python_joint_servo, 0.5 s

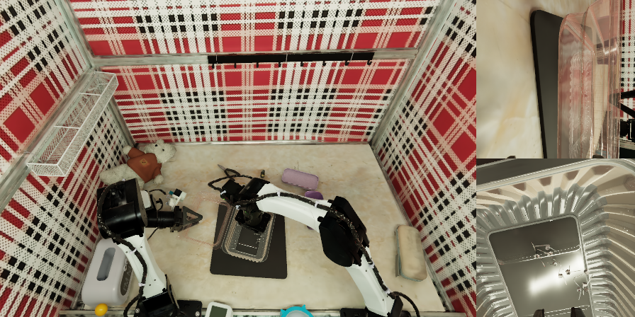R joints 56 129 109 -69 7 81, 264 51 70, 11 -6 -99, -42 -91 1, 18. L joints 23 116 54 -47 65 31, 295 261 49, 21 -90 -39, -9 -41 91, 47. Camera -148 64 899, 66 5 -75, 5 -100 -3
right.servo_j([0.971, 2.259, 1.910, -1.204, 0.127, 1.412])
right.gripper.move(0.018)
left.servo_j([0.396, 2.019, 0.943, -0.823, 1.136, 0.541])
left.gripper.move(0.047)

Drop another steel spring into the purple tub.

right.servo_j([0.971, 2.262, 1.911, -1.216, 0.124, 1.411])
left.gripper.move(0.048)
